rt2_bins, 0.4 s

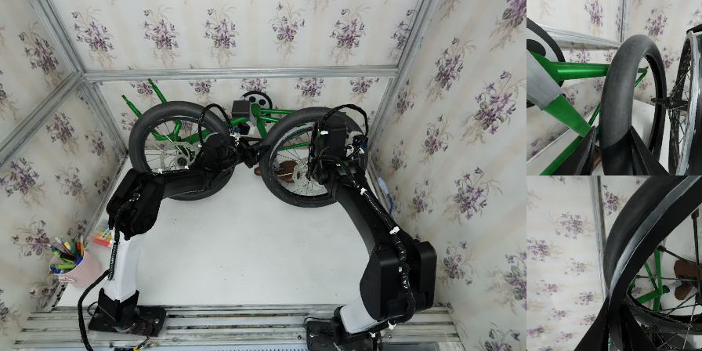R 474 -222 365, 98 -3 -21, -21 0 -98, 15. L 519 -45 248, 60 -80 -1, -80 -60 5, 43. Camera -156 -99 840, 67 5 -74, 8 -100 0

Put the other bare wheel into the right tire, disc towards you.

0 128 128 128 128 128 128 255 128 128 128 128 128 128 255
